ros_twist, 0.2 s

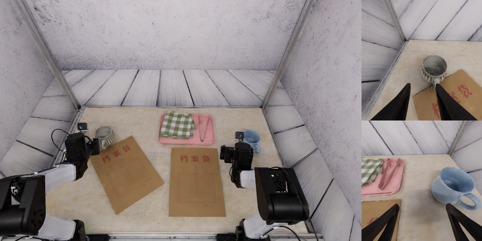R 388 -323 88, 87 -12 -47, -12 -99 4, 88. L 401 349 130, 87 18 -47, 17 -98 -7, 45. Camera -149 -67 880, 67 0 -74, 0 -100 0

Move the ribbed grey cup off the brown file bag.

right_twist: {linear: {x: 0.000, y: 0.000, z: 0.000}, angular: {x: 0.00, y: 0.00, z: 0.00}}
right_gripper: {position: 0.088}
left_twist: {linear: {x: 0.090, y: 0.007, z: 0.012}, angular: {x: -0.05, y: 0.65, z: -0.06}}
left_gripper: {position: 0.040}
